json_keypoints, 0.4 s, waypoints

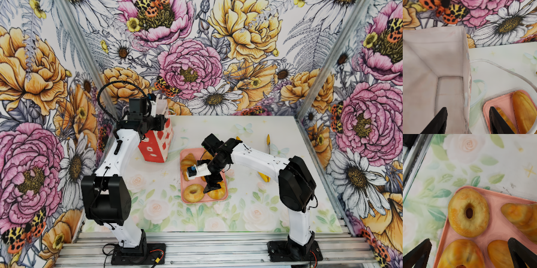R 253 57 107, -18 51 -84, 94 33 -1, 93. L 484 247 258, 75 -25 -61, -23 -97 11, 49. Camera -137 72 888, 65 -2 -76, -2 -100 1
{"right": {"points": [275.0, -3.4, 208.0, 199.5, 38.6, 107.4, 306.2, 75.9, 106.4]}, "left": {"points": [393.8, 276.9, 331.2, 475.9, 213.7, 261.4, 491.9, 280.9, 254.0]}}

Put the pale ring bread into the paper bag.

{"right": {"points": [274.7, -3.3, 208.2, 199.2, 38.8, 107.6, 305.9, 76.0, 106.6]}, "left": {"points": [394.1, 276.9, 331.4, 474.4, 203.7, 263.3, 495.3, 290.9, 254.0]}}
